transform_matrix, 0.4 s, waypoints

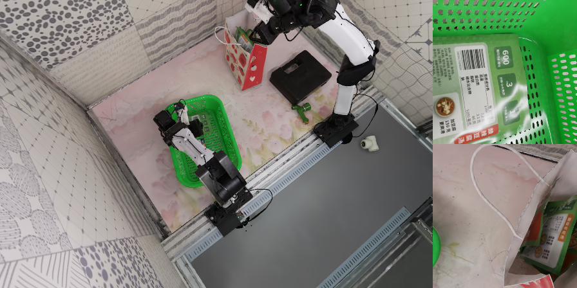R 399 -88 361, 60 22 -77, 31 -95 -3, 30. L 336 236 97, 25 -56 -79, -44 -80 42, 55. Camera -15 389 1033, 24 -19 -95, -59 -81 1
right matrix: 0.737 0.309 0.602 0.399 0.218 -0.951 0.222 -0.088 0.640 -0.032 -0.767 0.361; gripper: 0.030
left matrix: 0.861 -0.440 0.253 0.336 -0.243 -0.795 -0.556 0.236 0.446 0.417 -0.792 0.097; gripper: 0.055

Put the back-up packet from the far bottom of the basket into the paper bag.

left matrix: 0.812 -0.420 0.405 0.354 -0.181 -0.841 -0.509 0.191 0.554 0.341 -0.759 0.056; gripper: 0.056
